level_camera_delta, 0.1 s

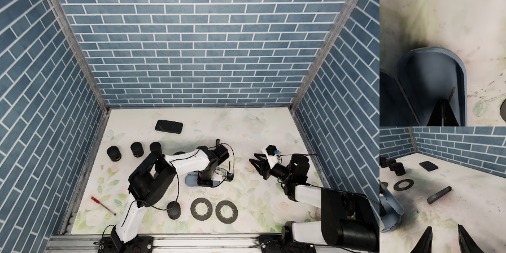R 283 767 450, -67 27 69, 72 1 69, 35. L 66 868 393, 2 99 10, -11 10 -99, 4. Camera 889, 0 77 64, 100 0 0

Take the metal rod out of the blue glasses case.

R500500500500500500499 L494506494497495502499
